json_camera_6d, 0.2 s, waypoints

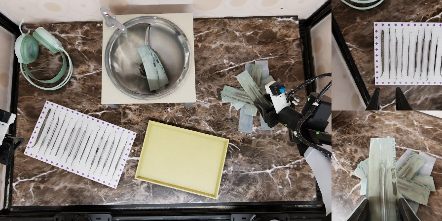R 329 -34 805, -41 -49 77, 84 -54 10, 42. L -467 91 737, 13 -18 98, 94 33 -7, 20. Camera 885, -2 -13 -99
{"right": {"position": [0.329, -0.034, 0.805], "rotation": [-0.362, -0.685, -0.632, 0.837, -0.537, 0.103], "gripper": 0.042}, "left": {"position": [-0.467, 0.091, 0.737], "rotation": [0.311, -0.927, -0.209, 0.941, 0.331, -0.068], "gripper": 0.020}}

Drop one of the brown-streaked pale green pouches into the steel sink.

{"right": {"position": [0.328, -0.042, 0.787], "rotation": [-0.366, -0.656, -0.660, 0.842, -0.536, 0.066], "gripper": 0.028}, "left": {"position": [-0.467, 0.092, 0.736], "rotation": [0.311, -0.927, -0.210, 0.941, 0.332, -0.069], "gripper": 0.021}}
